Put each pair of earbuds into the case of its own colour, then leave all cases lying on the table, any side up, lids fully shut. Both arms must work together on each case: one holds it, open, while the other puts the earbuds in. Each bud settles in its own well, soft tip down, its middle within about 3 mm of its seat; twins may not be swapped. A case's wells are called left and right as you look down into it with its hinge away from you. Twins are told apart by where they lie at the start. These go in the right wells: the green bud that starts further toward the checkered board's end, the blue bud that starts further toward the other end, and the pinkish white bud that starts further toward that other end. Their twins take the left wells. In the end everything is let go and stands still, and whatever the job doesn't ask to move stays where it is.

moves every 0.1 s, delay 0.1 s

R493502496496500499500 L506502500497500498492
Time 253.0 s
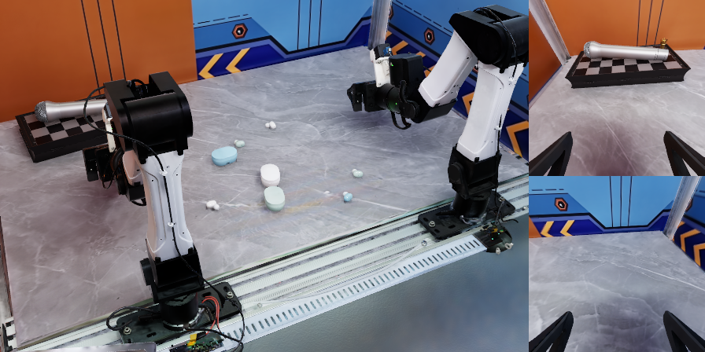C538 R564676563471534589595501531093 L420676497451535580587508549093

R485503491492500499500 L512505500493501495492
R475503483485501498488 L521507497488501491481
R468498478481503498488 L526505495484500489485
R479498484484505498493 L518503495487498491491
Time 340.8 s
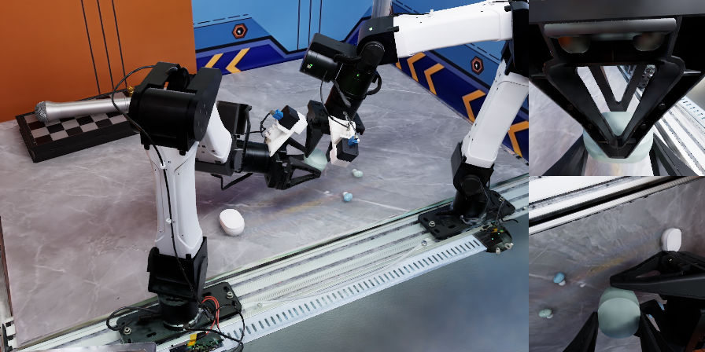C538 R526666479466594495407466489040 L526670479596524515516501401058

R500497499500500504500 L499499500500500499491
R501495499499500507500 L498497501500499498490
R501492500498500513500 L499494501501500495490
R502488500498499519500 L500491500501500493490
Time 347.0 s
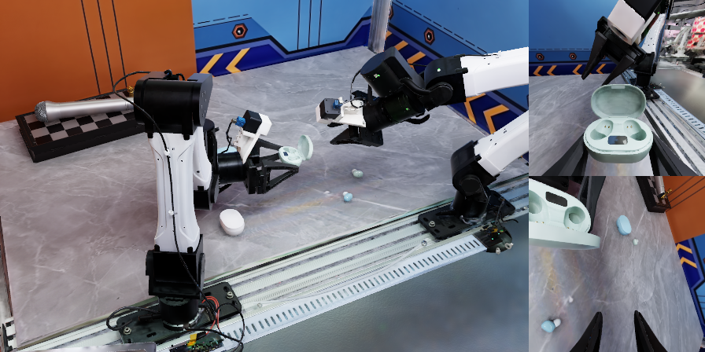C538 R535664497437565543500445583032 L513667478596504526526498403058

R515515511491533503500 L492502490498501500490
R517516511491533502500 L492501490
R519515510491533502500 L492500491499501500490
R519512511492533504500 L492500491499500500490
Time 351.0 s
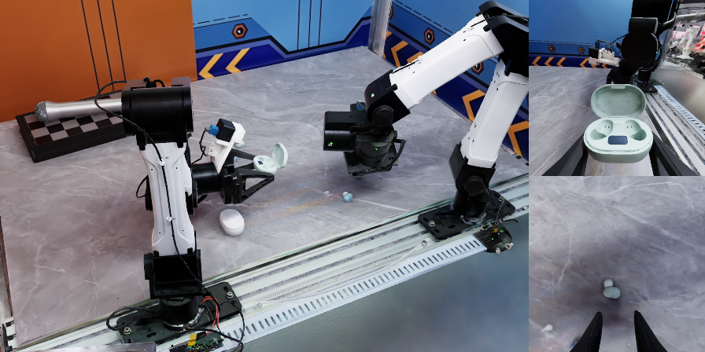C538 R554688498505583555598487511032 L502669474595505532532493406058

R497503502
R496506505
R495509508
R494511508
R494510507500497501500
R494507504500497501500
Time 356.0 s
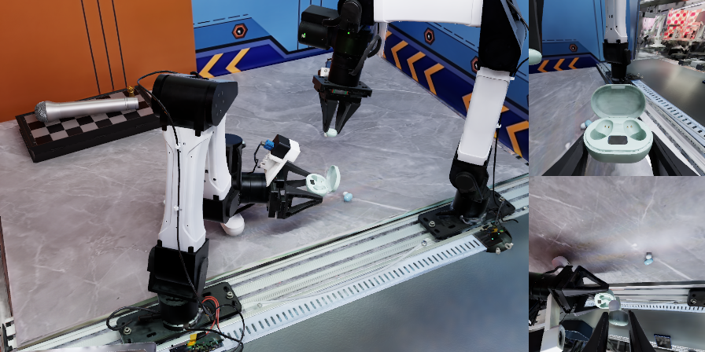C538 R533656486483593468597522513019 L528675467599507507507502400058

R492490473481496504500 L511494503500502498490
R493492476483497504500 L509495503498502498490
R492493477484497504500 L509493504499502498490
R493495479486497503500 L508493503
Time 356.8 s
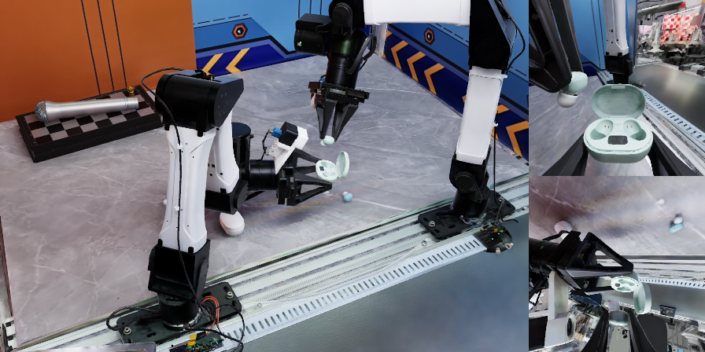C538 R531655478481583447595528510019 L531670470600504505505503400058

R501507488492498501500 L506492500500502498490
R499505490493499502500 L505494500
R497502493495499502500 L504496499
R496499495496499503500 L503499497
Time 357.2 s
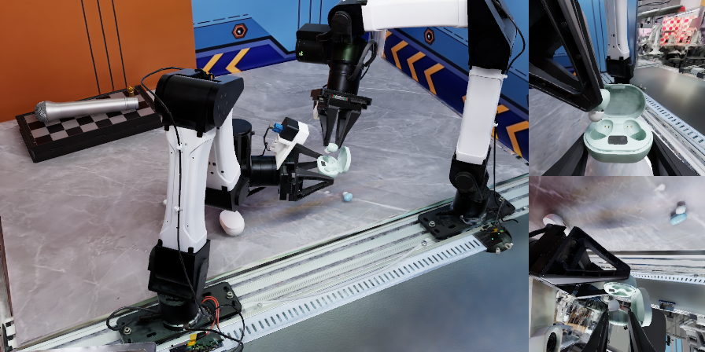C538 R532657475483580443596527510019 L532668472600502505505503400058

R496499495497499503500 L503500497
R496499495497499503500 L503500496
R496499496497499502500 L503500497
R497499496 L503500497
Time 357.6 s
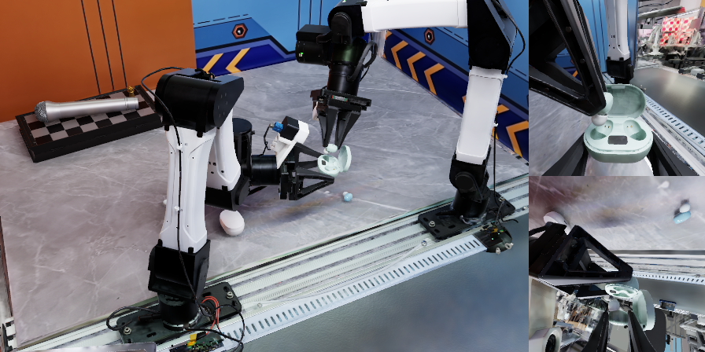C538 R532657475482579442595529510019 L532668471600502505505503400058

R498499498 L502501498
hold
hold
hold
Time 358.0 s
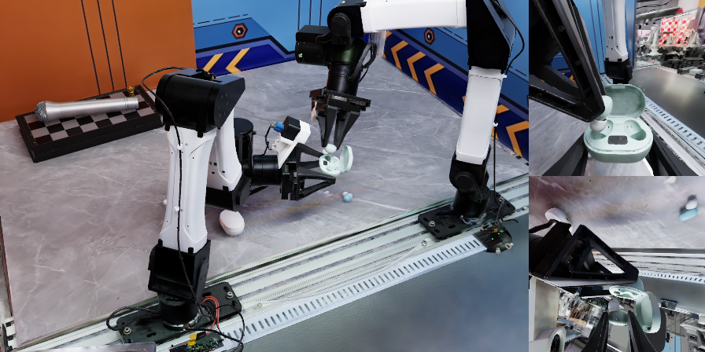C538 R531657474482578441595530510019 L533667471600502504504504400058

L500502500
L500502500
L500502500
L500502500
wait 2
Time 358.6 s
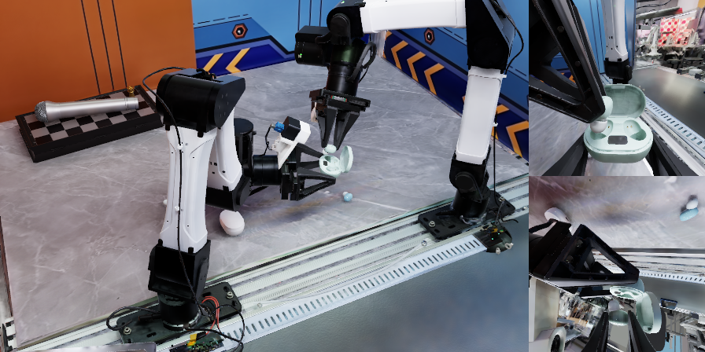C538 R531657474482578440595530510019 L533668471600502504504503400058

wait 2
R501501500500501500500
R503502500500502500500
R505504500500504500500
R507507500499505500500
R506504500499505500500
R503502501500505501500
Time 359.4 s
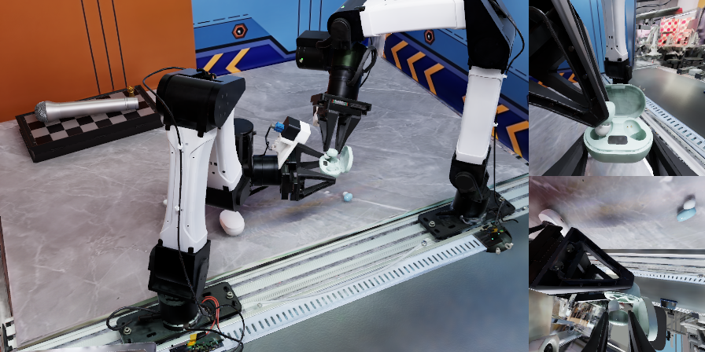C538 R533659474482578440596528508019 L533668471600502504504503400058

R501502501500504502500
R501504500500503502500
R500505500500503502500
R500503501500503502500
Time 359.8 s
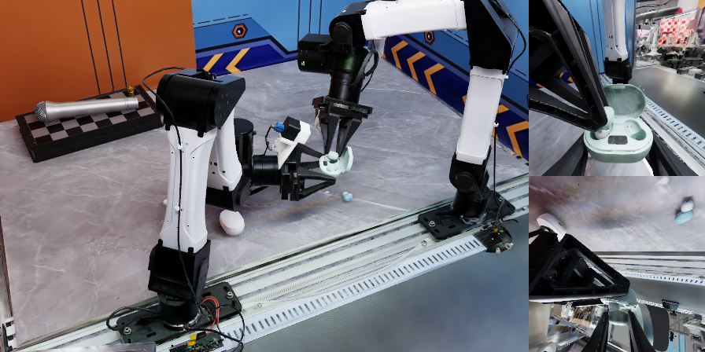C538 R533661474481578440596528506019 L533668471600502503503503400058

hold
hold
hold
R501498499
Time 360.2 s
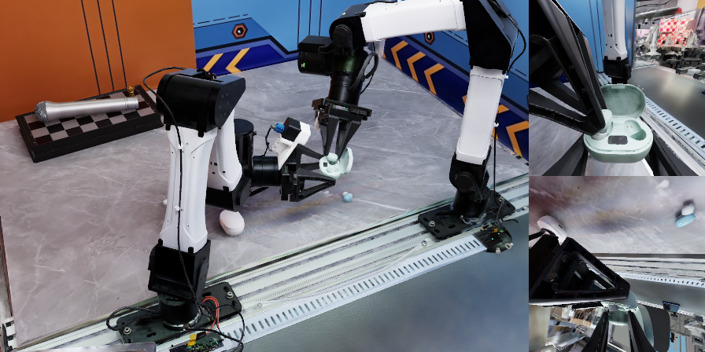C538 R532662475480578440596529506019 L533668470600502503503502400058

R501498499
R501497499
hold
hold
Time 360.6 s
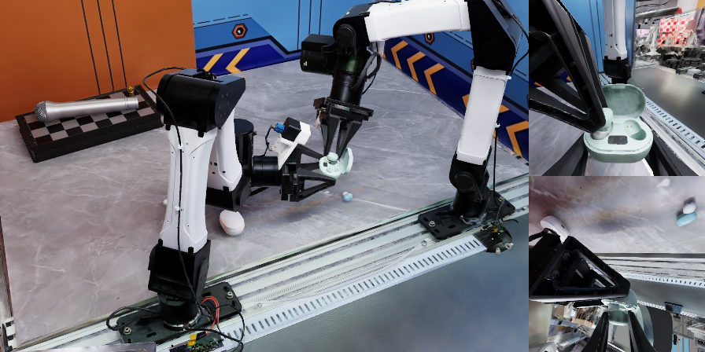C538 R533661474478577441595530504019 L533668470600502503503502400058

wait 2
R501502501
R502503501
R502502501
hold
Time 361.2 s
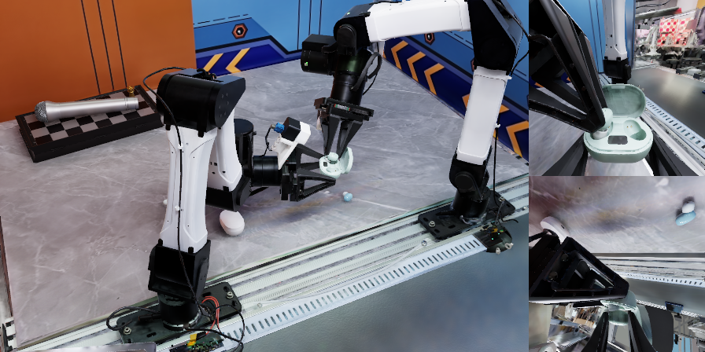C538 R533662475478577440596529503019 L533668470600502503503503400058

hold
hold
R500500501501499500514
R500500501501499500505
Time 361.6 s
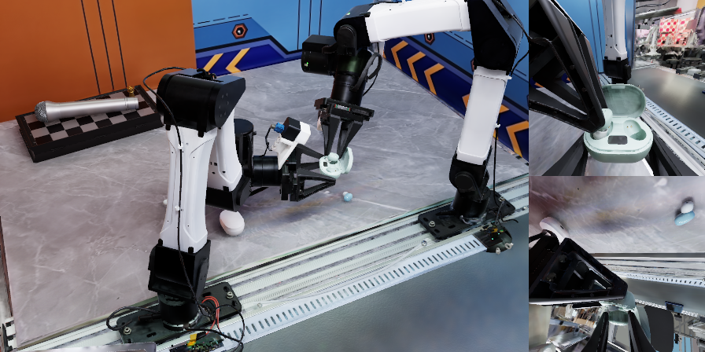C538 R533662475478577440595530503023 L533668470600502503503503400058

hold
R503501501
R502501501
hold
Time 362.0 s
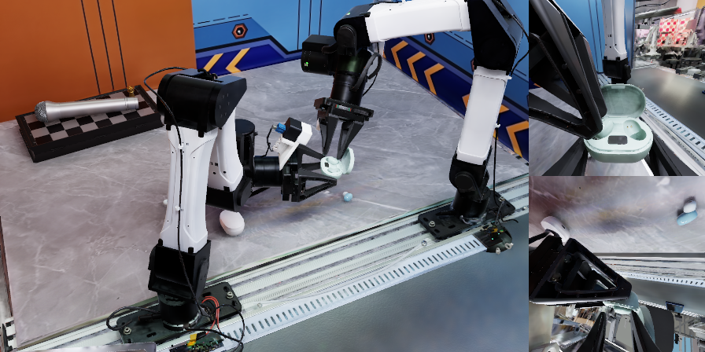C538 R533662475478577440595530503025 L533668470600502503503503400058

hold
R501494503
R502487506
R497483517504499499500 L496504500501499501490
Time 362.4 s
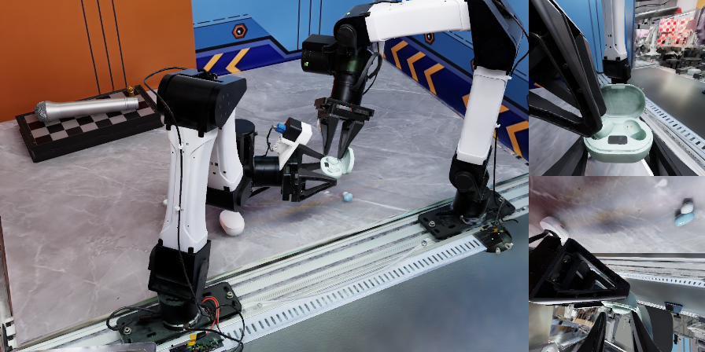C538 R533660475479578441595529504025 L533668470600502503503503400058

R491483527508499499500 L494508498
R483496533512497498500 L494513496501501503490
R479509535514496497500 L494517493501502504490
R479517533515496496500 L495521490500503505490
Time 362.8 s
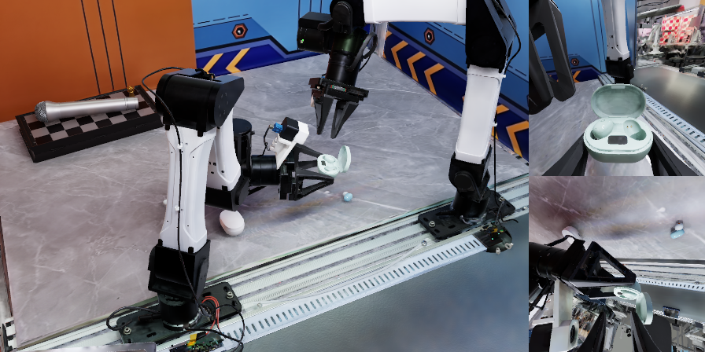C538 R528656486479585451595529510025 L531669472600503505505507400058

R476521534516496496504 L496521490499504505490
R473521535517496498500 L497520491498504505490
R468523536518496499500 L498518492498504504490
R466526535519495499500 L499515494498504504490
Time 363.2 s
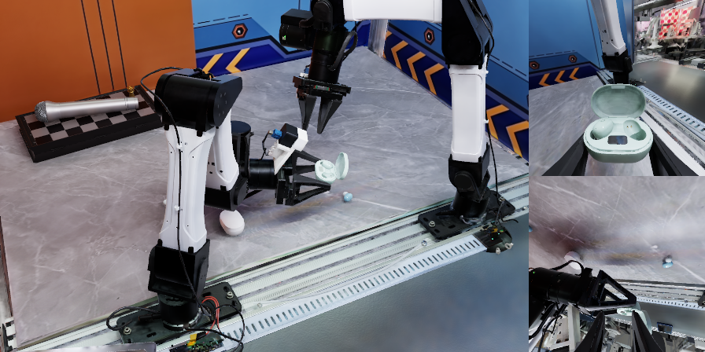C538 R522660495483591462596524516027 L531672471600506503503509400058

R464527534519495499500 L501513495499504503490
R463528533520495499500 L501511497499504503490
R472521524514497500500 L501509496499504503490
R472520525515497500500 L501510496499504503490
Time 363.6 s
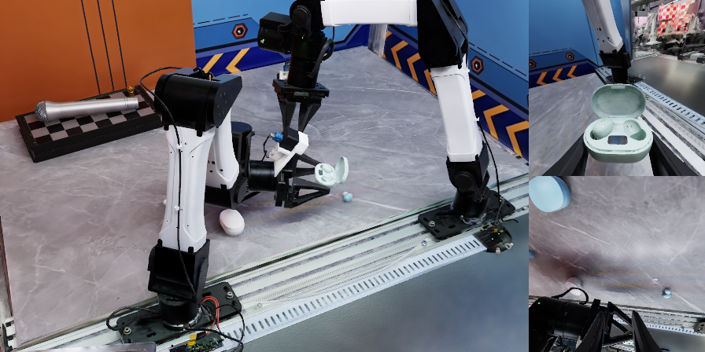C538 R513667503487596477595519524027 L531674471600508502501512401058

R470521527516497500500 L501509496499504503490
R463524532518496500500 L501508497500504503490
R462528533519496500500 L501508497500505503490
R462529534520495500500 L501508497500505502490
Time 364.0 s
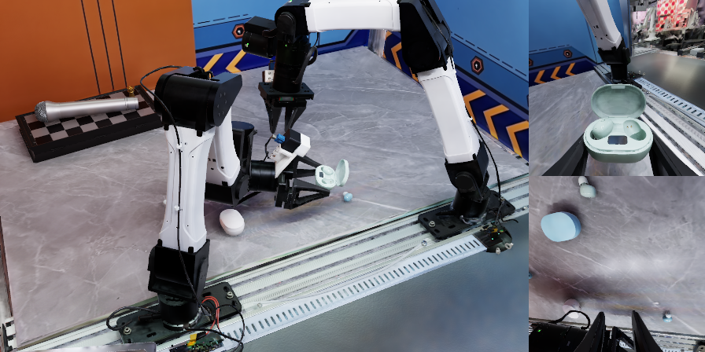C538 R506672511489599490595513530027 L531676472599511501499513401058

R463527535520496500500 L501508496500505502490
R462525535520496500500 L500508495500505502490
R464524532519496501500 L500509495499505503490
R469523528517496500500 L500508495499504503490
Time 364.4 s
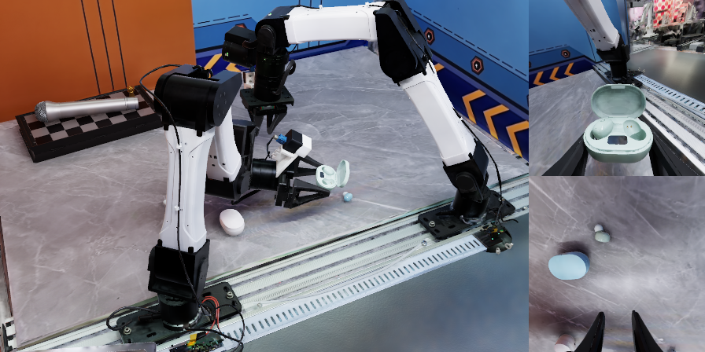C538 R497680521491599509593505536027 L531677473599513499496517401058

R474520523515497500500 L500507495498504502490
R478515518511498501500 L500505494498504501490
R482514515509499501500 L500503494498504501490
R485514513507500502500 L500503494498503501490
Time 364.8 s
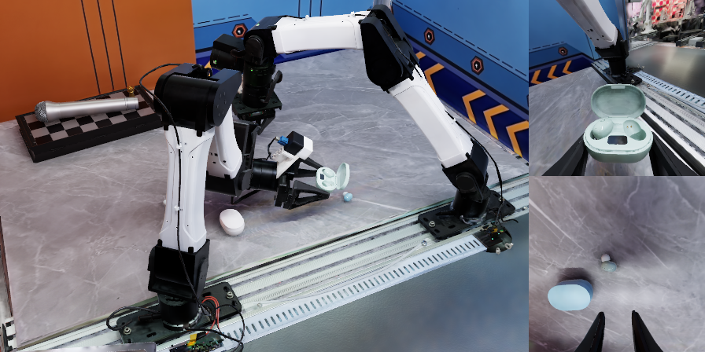C538 R493683525492598517592501538027 L532678473599515498495518402058

R486516512506500502500 L500503494498503500490
R486517511505500501500 L500501494498503500490
R488518511505500501500 L500501495498503500490
R488518511505500501500 L500501496
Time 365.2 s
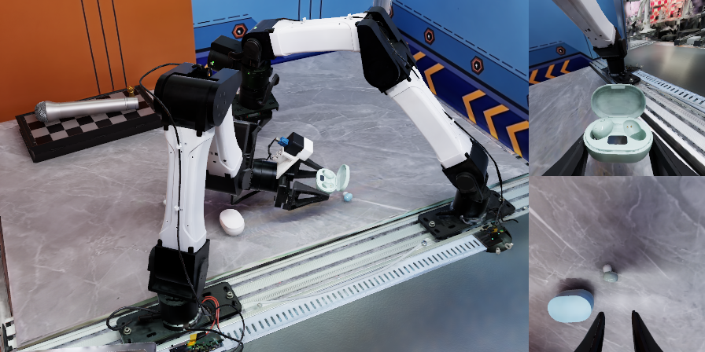C538 R492685528492598520592500539027 L531679472599515496493516402058

R489516511505500501500 L501500498
R489515510504500501500
R491514508503501501500
R491512506503501501500
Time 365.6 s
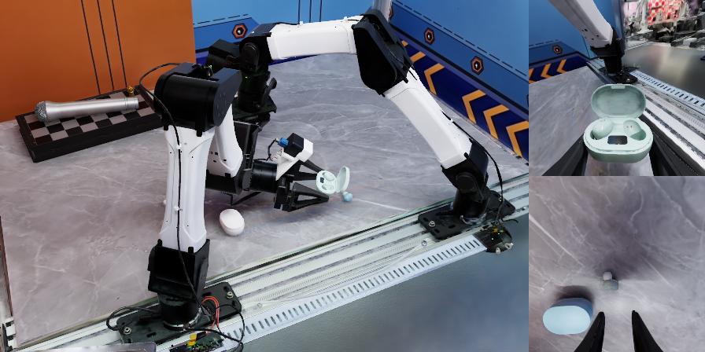C538 R491687529492597522592499540027 L531679472599515495492515401058

R491509505503501502500
R491509505503501502500
R491509505502501502500
R493509504
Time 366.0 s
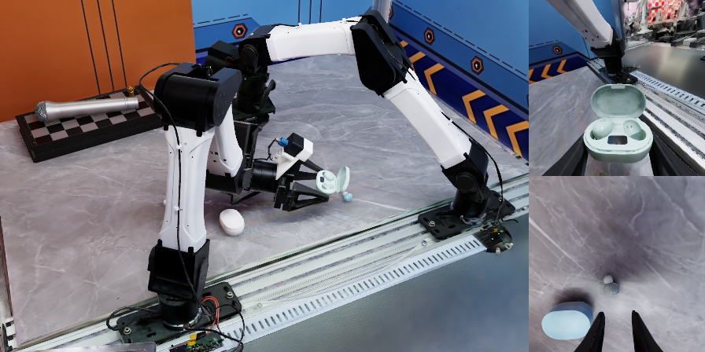C538 R490688530491597524592499539027 L531679472599515495492515402058

R495507502
R497502501
R498497501
R499497501
